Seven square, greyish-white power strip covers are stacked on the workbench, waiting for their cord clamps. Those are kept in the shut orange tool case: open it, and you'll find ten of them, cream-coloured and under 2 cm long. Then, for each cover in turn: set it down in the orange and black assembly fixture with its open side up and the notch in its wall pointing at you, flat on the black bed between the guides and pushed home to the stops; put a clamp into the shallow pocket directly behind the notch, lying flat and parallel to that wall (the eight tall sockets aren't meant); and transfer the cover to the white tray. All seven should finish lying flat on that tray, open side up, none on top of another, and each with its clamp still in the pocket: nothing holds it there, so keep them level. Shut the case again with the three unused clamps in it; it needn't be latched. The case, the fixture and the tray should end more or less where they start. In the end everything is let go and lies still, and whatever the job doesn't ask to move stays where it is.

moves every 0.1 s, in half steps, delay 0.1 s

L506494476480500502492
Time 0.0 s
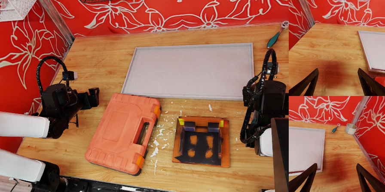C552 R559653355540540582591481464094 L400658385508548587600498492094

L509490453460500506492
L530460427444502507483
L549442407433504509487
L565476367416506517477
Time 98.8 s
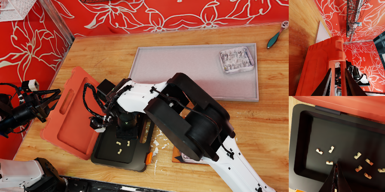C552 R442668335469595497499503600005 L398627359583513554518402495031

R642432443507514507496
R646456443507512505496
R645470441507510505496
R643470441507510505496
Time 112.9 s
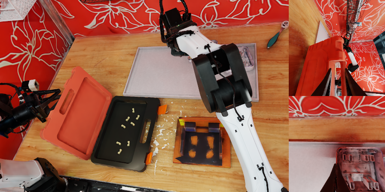C552 R503661418514580558598499478002 L398627359583513554518402495031

R498492500
R498492500
R498492500
R498492500
R498492502
R500492502
R498504502
R497514505500500502499
R499524504
R501534504
R500542500
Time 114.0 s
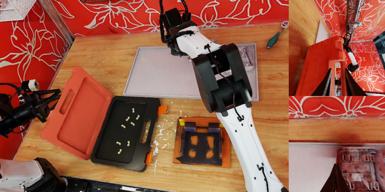C552 R503661419514579559598499478002 L398627359583513554518402495031

R498544498
R497544496
R499544494494500501499
R499536496
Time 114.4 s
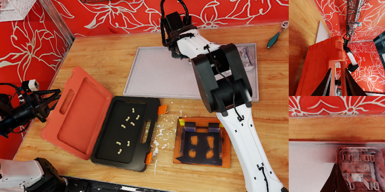C552 R503665418514579559598499478002 L398627359583513554518402495031

R498528498
R498528498
R498528498
R498528498
R498528498
R498528498
R498522498
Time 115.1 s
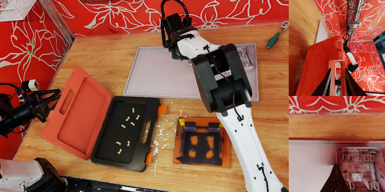C552 R503667418514580558598499478002 L398627359583513554518402495031

R498510500
hold
hold
R500500502500500500515
R500500500500500500515
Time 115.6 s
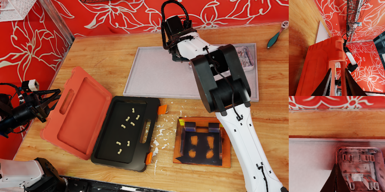C552 R503669418514581557598499478003 L398627359583513554518402495031

R500500498500500500519
R502500498498500498509
R501496496498500498505
R503494493
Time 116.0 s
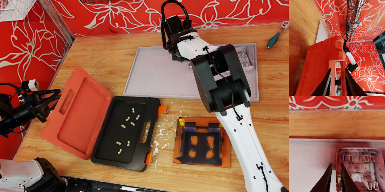C552 R503668418514581558598499478023 L398627359583513554518402495031

R502488489
R504480487494500499500
R511458475492500500500
R517438464490500502500
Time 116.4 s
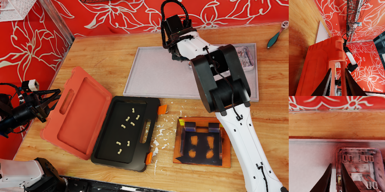C552 R503668418514581557598499478023 L398627359583513554518402495031

R548418423482502503500
R578390389479504506500
R601374362477506507500
R610374354477506507500
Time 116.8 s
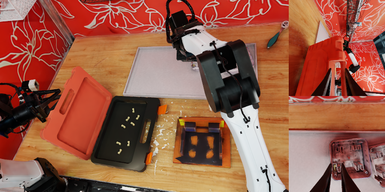C552 R510661407513587548597499477023 L398627359583513554518402495031

R608404346473504507500
R602436337469500508500
R602464325465498509500
R601474321463498509500
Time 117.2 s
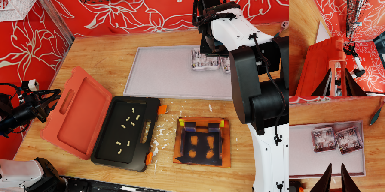C552 R529645387512591539596501470023 L398627359583513554518402495031

R599472321465498509500
R597470322467496511500
R595470320467494511500
R593472319465494511500
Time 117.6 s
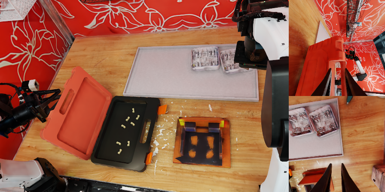C552 R549641363510596525594500465023 L398627359583513554518402495031

R582478329468494512500
R573484335468492512500
R560494349470490512500
R552496361472490512500
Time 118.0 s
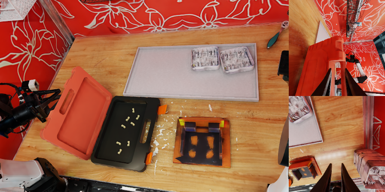C552 R568637341507599513592499460023 L398627359583513554518402495031

R545500369476490513500
R542500373476492513500
R528500395482496512500
R514498418486496511500
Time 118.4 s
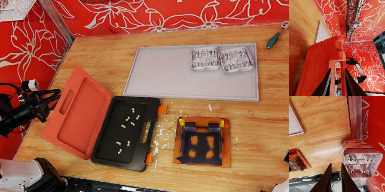C552 R582638324505600504590498457023 L398627359583513554518402495031

R495498446489494508500
R482496463491492508500
R476496472493492507500
R475496474493494507500
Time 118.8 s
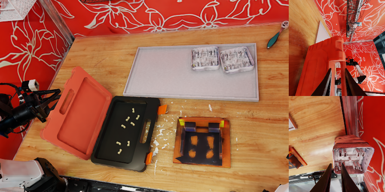C552 R586638319504600502590498457023 L398627359583513554518402495031

R475496476493496507500
R475496476493496507500
R477496478495496505500
R482496483
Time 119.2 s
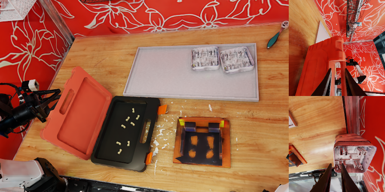C552 R585638318502600500591499458023 L398627359583513554518402495031

R488496490
R495498497
hold
hold
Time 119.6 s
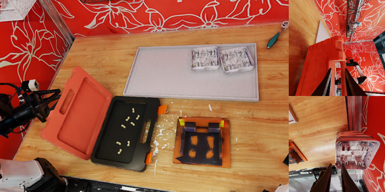C552 R583637316501600499591499459023 L398627359583513554518402495031

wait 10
R504514509502502498500
R506526519504504497500
R505534517
R505534515
R502534508500500500500
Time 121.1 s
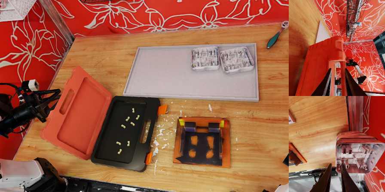C552 R583641316501600500591499458023 L398627359583513554518402495031

R497534505498500502500
R499522504
R499514506
R502508508
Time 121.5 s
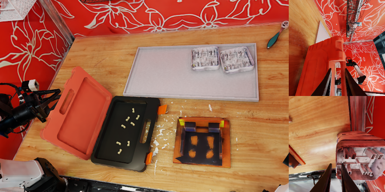C552 R582645316500600499591499458023 L398627359583513554518402495031

R501508506
R499508506
R499508504
R499508504
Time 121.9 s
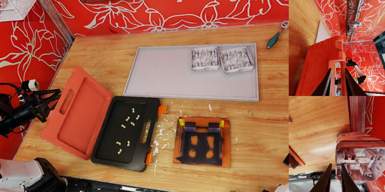C552 R582645316501600499591499458023 L398627359583513554518402495031

R498504502
hold
hold
hold
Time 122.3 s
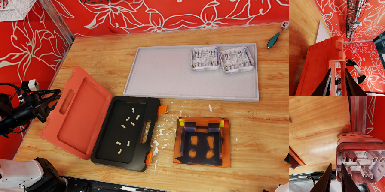C552 R582646317500600499591499458023 L398627359583513554518402495031

hold
R500500500500500500486
R500500500500500500486
R500500502500500500483
R500500500500500500490
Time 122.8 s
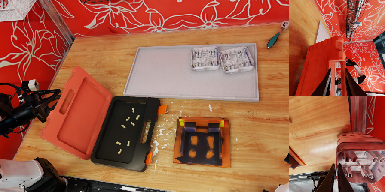C552 R582646317500600499591499458006 L398627359583513554518402495031

R497502496498498502500
R495502495
R492482491496488503500
R490462490498480502499
R445456492498454502499
R406456498502432500499
